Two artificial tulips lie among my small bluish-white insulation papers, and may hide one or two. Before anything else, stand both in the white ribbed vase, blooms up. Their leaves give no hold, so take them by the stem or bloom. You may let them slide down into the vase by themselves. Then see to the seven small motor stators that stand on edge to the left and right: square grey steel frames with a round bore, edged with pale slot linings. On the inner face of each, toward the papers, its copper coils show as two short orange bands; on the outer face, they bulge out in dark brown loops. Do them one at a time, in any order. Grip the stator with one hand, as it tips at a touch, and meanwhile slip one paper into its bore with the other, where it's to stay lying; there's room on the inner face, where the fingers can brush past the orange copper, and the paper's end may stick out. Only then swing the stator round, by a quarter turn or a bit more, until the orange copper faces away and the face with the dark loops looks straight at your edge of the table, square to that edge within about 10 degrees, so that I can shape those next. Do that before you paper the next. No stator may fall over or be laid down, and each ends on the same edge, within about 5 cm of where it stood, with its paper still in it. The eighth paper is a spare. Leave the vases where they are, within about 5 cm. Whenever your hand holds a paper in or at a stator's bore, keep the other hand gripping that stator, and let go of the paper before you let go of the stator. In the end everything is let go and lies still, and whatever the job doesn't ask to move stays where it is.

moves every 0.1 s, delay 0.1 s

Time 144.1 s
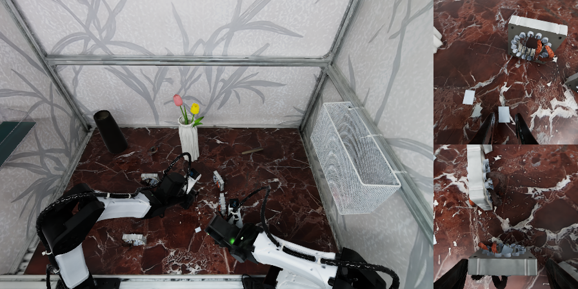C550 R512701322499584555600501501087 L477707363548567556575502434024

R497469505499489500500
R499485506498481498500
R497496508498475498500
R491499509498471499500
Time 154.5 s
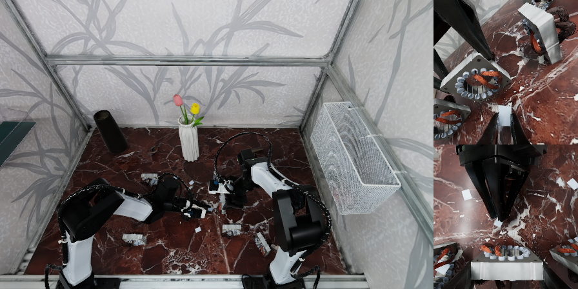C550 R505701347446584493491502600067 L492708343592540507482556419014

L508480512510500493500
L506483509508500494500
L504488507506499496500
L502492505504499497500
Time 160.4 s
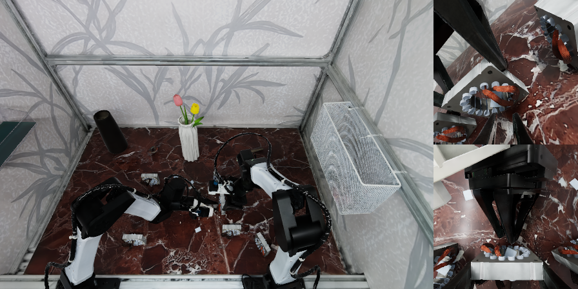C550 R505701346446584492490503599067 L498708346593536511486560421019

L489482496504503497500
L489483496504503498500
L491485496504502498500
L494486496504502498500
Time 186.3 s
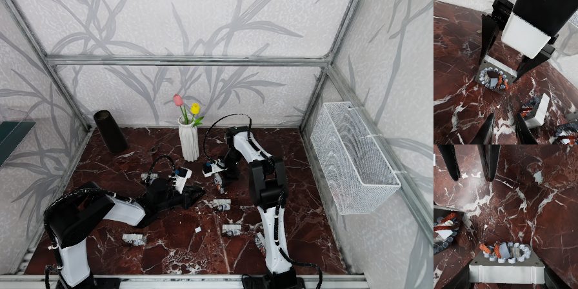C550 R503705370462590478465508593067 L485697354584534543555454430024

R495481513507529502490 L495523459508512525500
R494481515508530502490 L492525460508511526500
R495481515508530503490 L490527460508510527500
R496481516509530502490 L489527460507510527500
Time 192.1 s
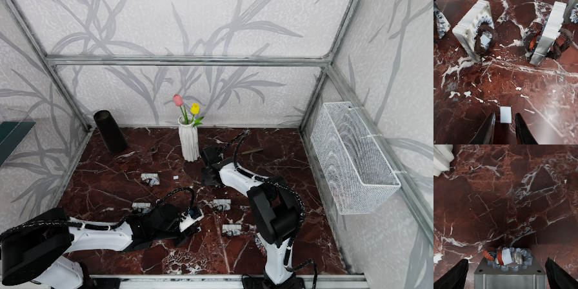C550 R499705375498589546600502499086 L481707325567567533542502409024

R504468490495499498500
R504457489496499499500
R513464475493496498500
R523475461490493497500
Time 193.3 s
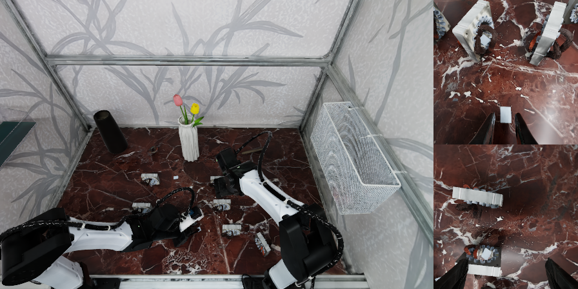C550 R514693352497594533598497517086 L481707325567567533542502409024

R530504439481487497500
R530504438481487497500
R530504438480487497500 L499505500
R529504437480488497500 L499509499
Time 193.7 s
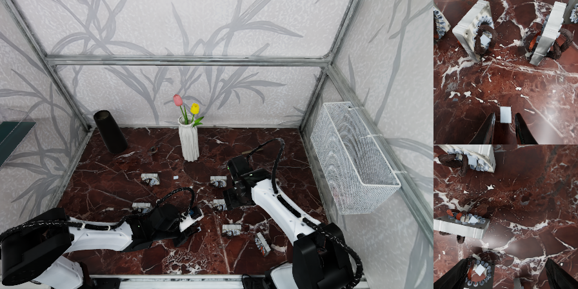C550 R523693340497597524596496527086 L481707325567567533542502409024

R527504439480488497500 L499513499
R520504448482491498500 L497511498
R517503452483492499500 L496511497
R515503456484493499500 L495511497
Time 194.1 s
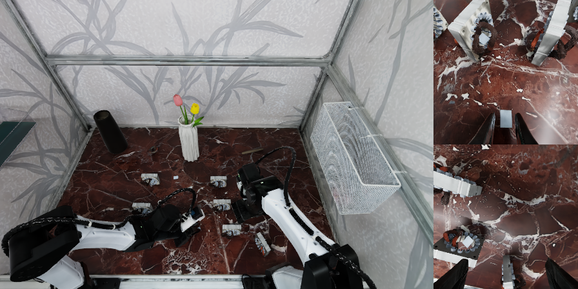C550 R529693330499599517593495535086 L482708326568566533542502409024

R515503456484493499500 L494514496
R513502458485494500500 L493515495
R511501461485495500500 L493513495
R509502464486496500500 L493511495
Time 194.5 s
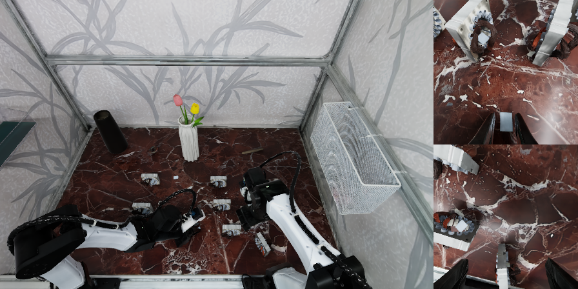C550 R533693325500599513592495540086 L482710326568566533542502409024

R507501465486496500500 L493511495
R507502466486497501500 L492512495
R508501466486497501500 L492513494
R507501466486498501500 L492512494
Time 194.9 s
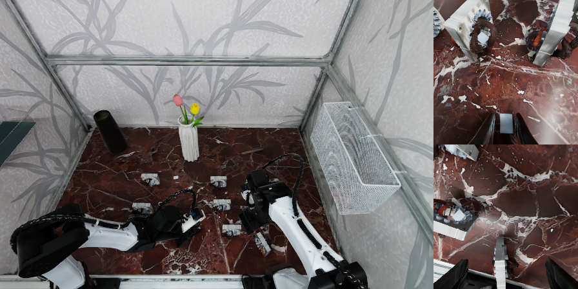C550 R535693322501599510590495543086 L482711326568565534542502409024

R505501468487498501500 L492511495
R502501470488499501500 L492509495
R502501472488499501500 L492509495
R501501474488500501500 L492509495
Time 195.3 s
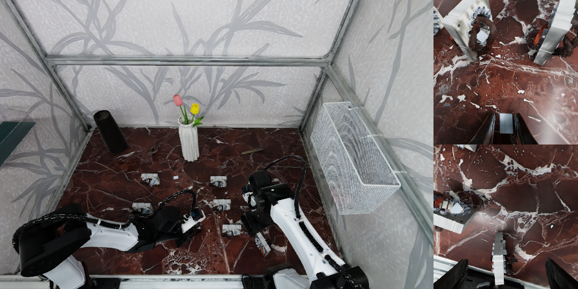C550 R536693321501600509590495544086 L482711326568565534542502409024

R501501474488500501500 L492509495
R501501474488500502500 L493508495
R502501476489500501500 L496505497
R502500480491500501500 L498502499
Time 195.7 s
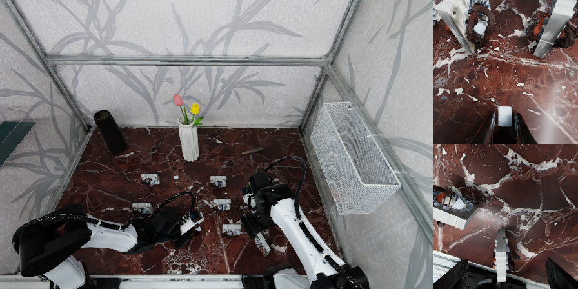C550 R536693319500600506590498544086 L481713325567566533542502409024

R502500485493500500500
R502500490496500500500
R502500494
R501500497
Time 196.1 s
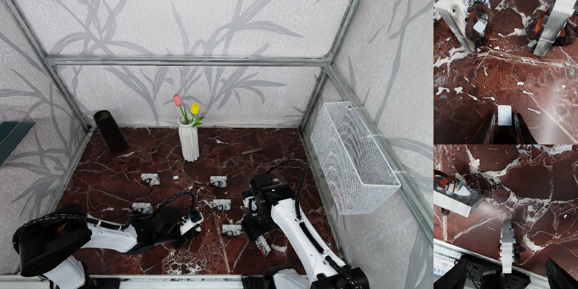C550 R536693314499600500590501544086 L481713325567566533542502409024

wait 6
R500500502
R500500502
hold
R500500502500500499492 L500501499499500500495
R501500501500500499492 L500500499499500500495
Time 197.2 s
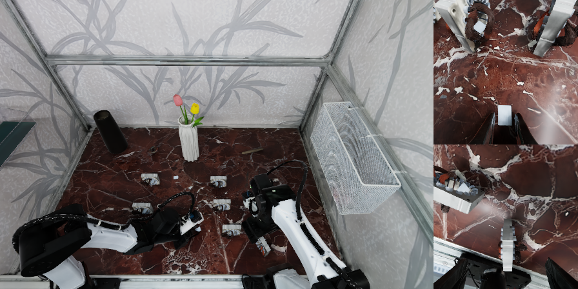C550 R536693314499600499590501544083 L481713325567566533542502409022

R501500501500500500484 L500500499499500500495
R500500501500500500484 L500500500500500500495
R500509500500500500490 L500500500500500500495
R500517499 L500500500500500500495
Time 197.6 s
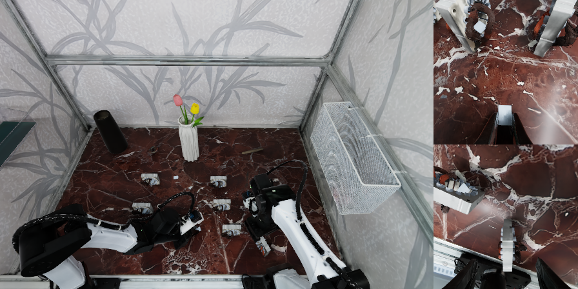C550 R536693314499600499590501544065 L481713325567566533542502409016

R501522498 L500500500500500500495
R500515500 L500500500500500500495
R499512503 L500500500500500500495
R499510504 L500500500500500500495
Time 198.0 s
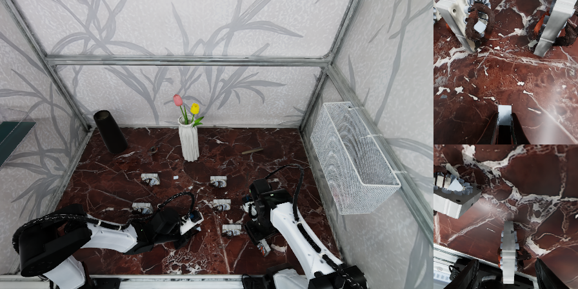C550 R537699313499600498590502544064 L481713325567566533542502409014

R500512502 L500500500500500500509
R500511501
R499510502
R499510501
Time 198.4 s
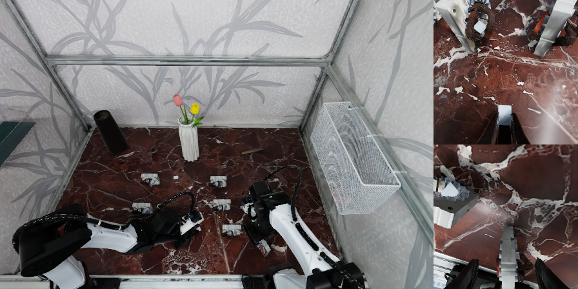C550 R536703313499600499590502544064 L481713325567566533542502409014

R500510501
R500507501
R500504501
R500502501
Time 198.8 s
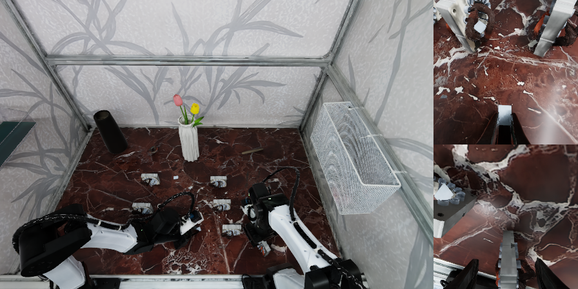C550 R536705313499600499590502544064 L481713325567566533542502409014

hold
hold
hold
hold
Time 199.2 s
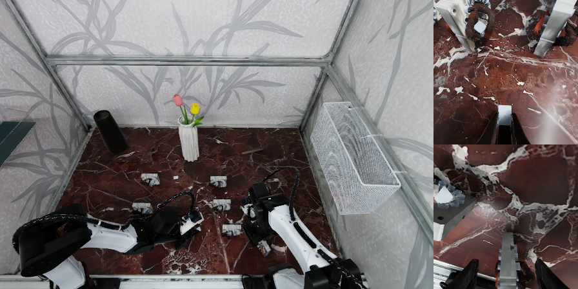C550 R536705314499600500590501544064 L481713325567566533542502409014

hold
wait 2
R500500500500500500492 L500485500
R500500500500500500492 L500470500
R500500500500500500484 L500466500
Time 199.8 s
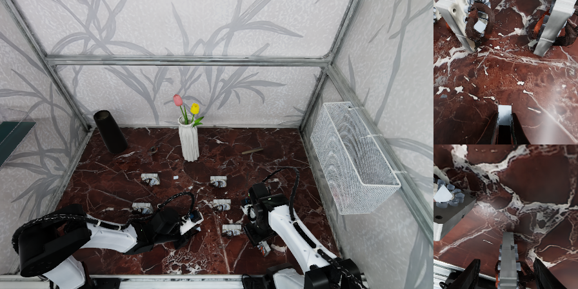C550 R536705313499600499590501544058 L480713324566567533542502409014

R500500500500500500484 L509454500499498495500
R500500500500500500484 L516450499498496492500
R500500500500500500484 L519447496497495491500
R500500500500500500484 L515458498498496492500
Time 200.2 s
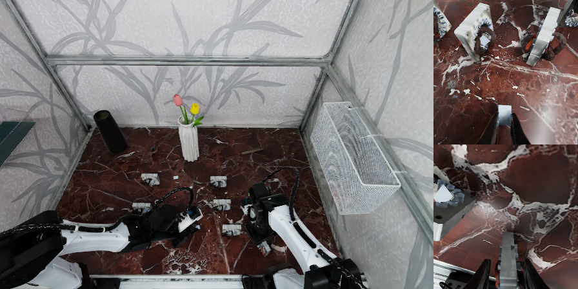C550 R536705313499600499590501544035 L481703323568566532544499410014

R500500500500500500484 L520460497496493489500
R500500500500500500484 L524462494494490486500
R499500500499500500486 L526462493495491485500
R499500499499500500492 L532461494494489480500
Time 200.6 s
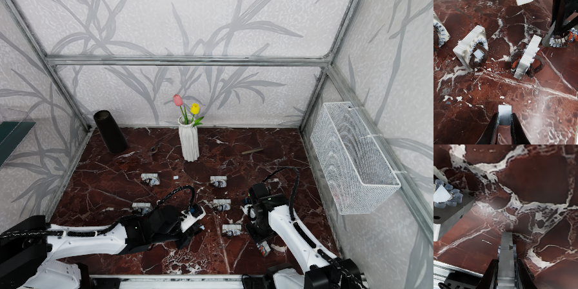C550 R537705314499600500590501544022 L487696318571564531548489413014

R499500500500500500492 L536462496494486476500
R500492500500500500492 L543464494493484473500
R500484500 L546469493492483471500
R500477500 L546471495491482470500
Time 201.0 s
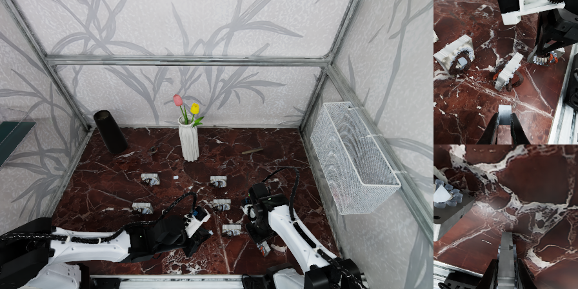C550 R537705313499600499590501544022 L495694313575556534555474421014

R499470502 L546467497492481468500
R499466503 L547464498492480466500
R499465502 L548462497492480466500
R500465500 L547462497491480465500
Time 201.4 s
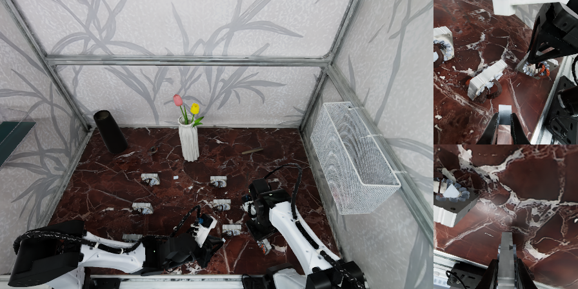C550 R536698314500600499590501544022 L506695308579545541560455434014

R500466498 L545464496491480466500
R500474498 L541467497491480467500
R500481497 L536470497492482469500
R501487498 L528472499493485473500
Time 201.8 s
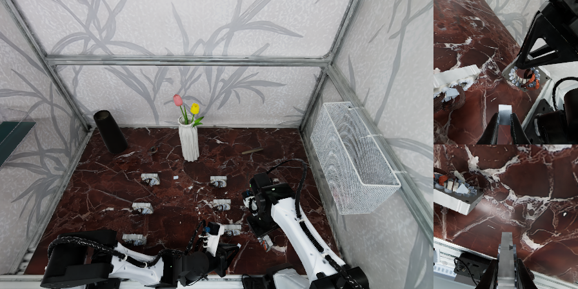C550 R537693314500600498590501544022 L518694303581531550557436448014

R500488500 L523475503495487478500
R500488502 L520478506496490482500
R499488502503500501490 L519481506497492485500
R499490502 L516485505498494487500
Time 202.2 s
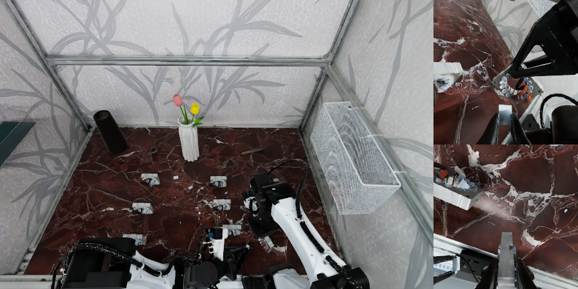C550 R537691314500600498590501544022 L524693303579523556552426457014

R499494501 L515486502499496489500
L515486501499496490500
L515486501499497490500
L515486500499497490500
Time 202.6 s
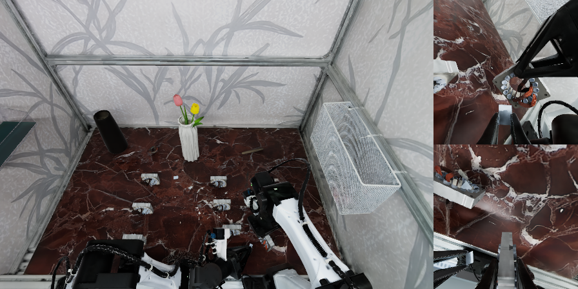C550 R537690314499600499590501544022 L527693303579521558550423460014

L512487500500498492500
L510487500500498493500
L508485500501498493500
L507484500501499494500
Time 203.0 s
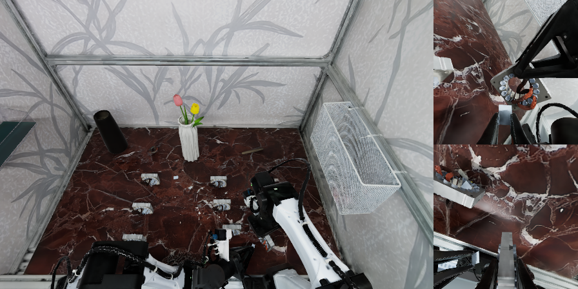C550 R537690314499600499590501544022 L528694303578520559549422461014

L507485500501499494500
L507486500501499494500
L506488500501499495500
L503493499
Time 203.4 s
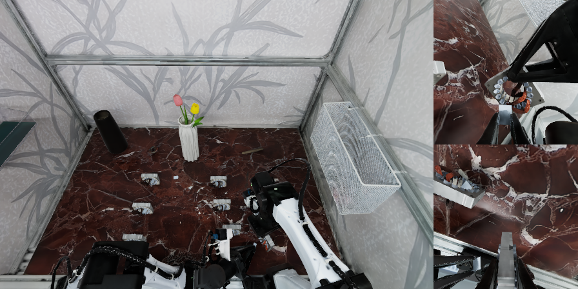C550 R537690314499600499590501544022 L529691303578516560546420461014

L501497500
hold
hold
hold
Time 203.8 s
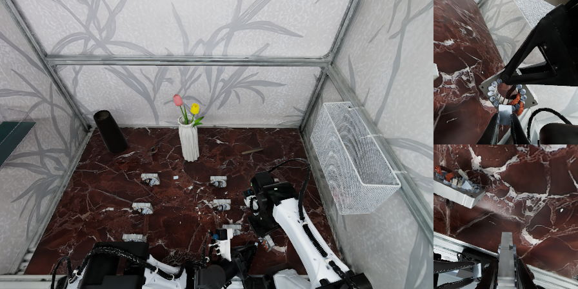C550 R537690314499600499590501544022 L530690303578515560545419461014

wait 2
L502503503
L505505506
L507506508
L509505507
L506502507
L503501505
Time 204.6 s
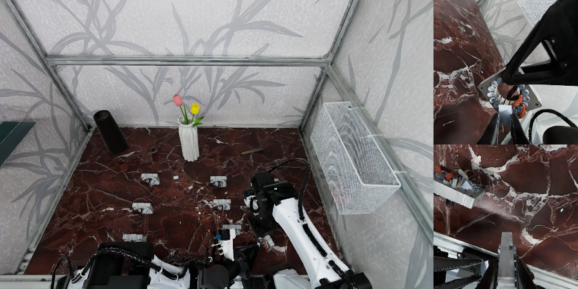C550 R537690314499600499590501544022 L532691304578514561545419462014

L500502503
L500502502
L500502502
L500502502
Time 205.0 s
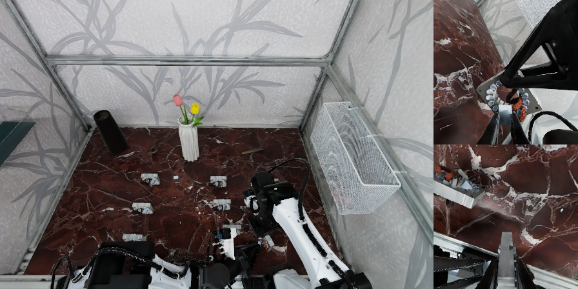C550 R537690314499600499590501544022 L533691305578514561544419461014

L503502504
L506502505
L508502506
L506503504
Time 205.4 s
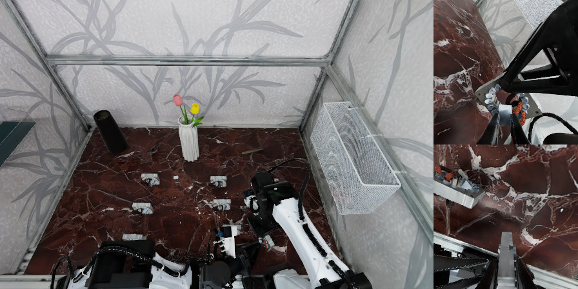C550 R537690314499600499590501544022 L534691306579513560544419461014

L506504503
L506505503
L508504504
L507505504
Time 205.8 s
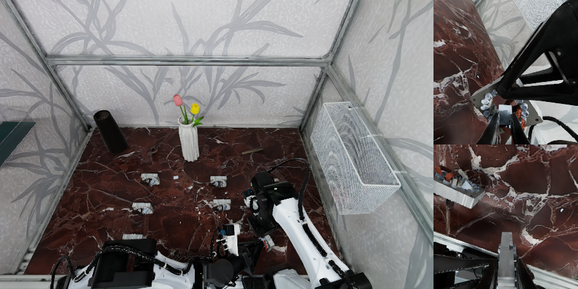C550 R537690314499600499590501544022 L536691307579513560543419461014

L504504503
L502505501
L501505500
L501504500
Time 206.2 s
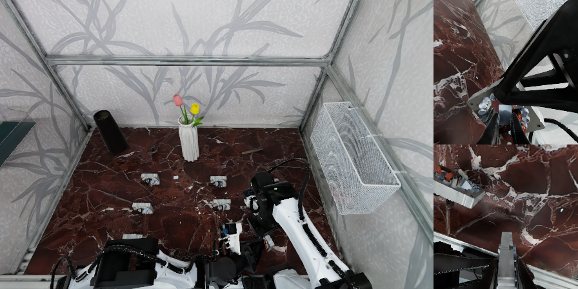C550 R537690314499600499590501544022 L537691308579514560544419461014

L501503500
L500503500
L500503500
L500502501
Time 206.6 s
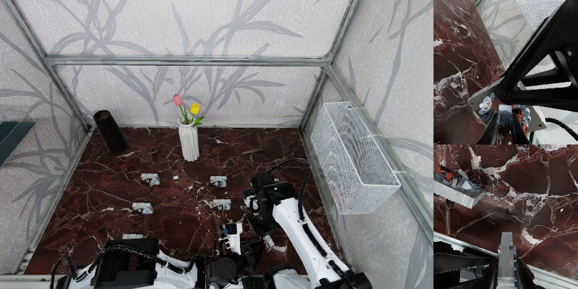C550 R537690314499600499590501544022 L537691308579515560545419461014

hold
hold
hold
hold
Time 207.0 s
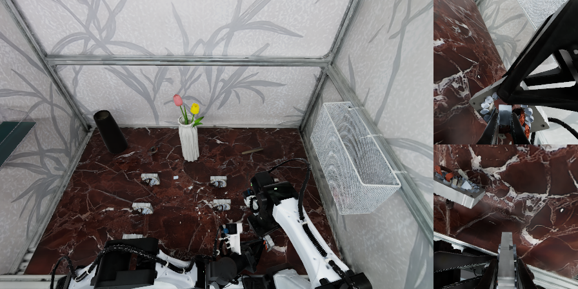C550 R537690314499600499590501544022 L537692308579515560545420461014

hold
L500500500500500500514
L500500499500500500506
hold
L500498499
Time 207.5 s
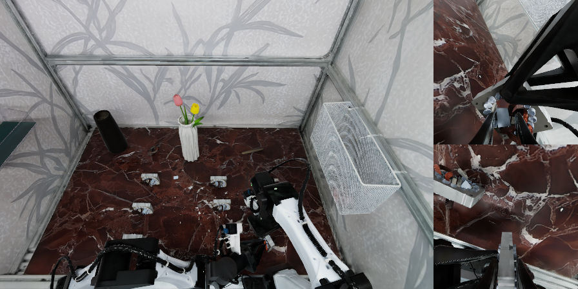C550 R537690313500600499590501544022 L537692308578516560546420461021

L494497495
L489497491
L487497491
L485494491
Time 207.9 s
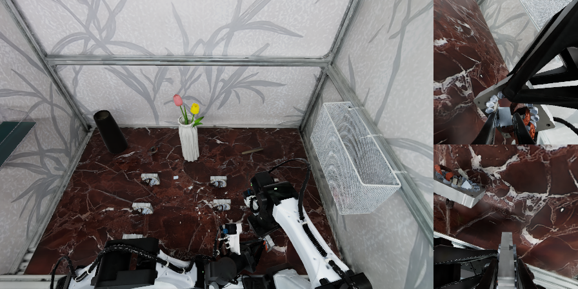C550 R537690314499600499590501544022 L536695308578518560548421461020

L486485490500500496500
L487479491500499495500
L487475492500499494500
L488473493500499494500
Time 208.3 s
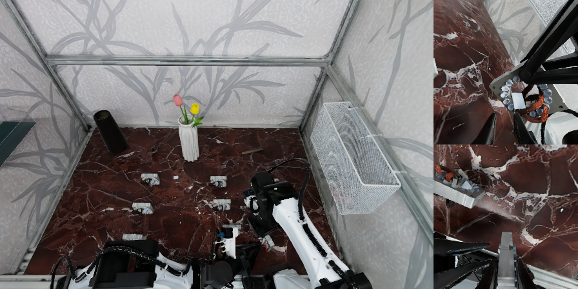C550 R537690314499600499590501544022 L533696306578519559549422461020

L487475493500499494500
L488478494500498495500
L490480495500498495500
L492481496500498495500
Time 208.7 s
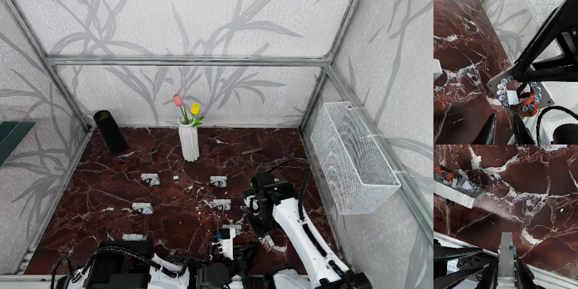C550 R537690314499600499590501544022 L531695304579519559548422460020

L493482498500499495500
L493482498500499495500
L494482498500499495500
L494482498500499495500
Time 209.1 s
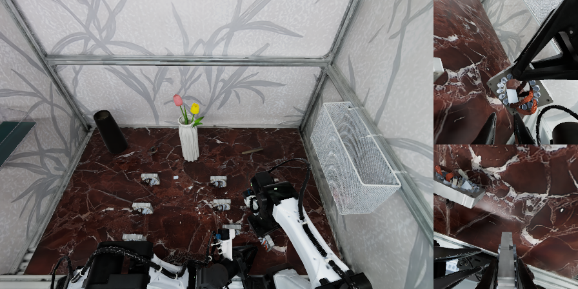C550 R537690314499600499590501544022 L530694304578519559548422460020

L496483498500499495500
L498489498500499497500
L499497499
L499503500
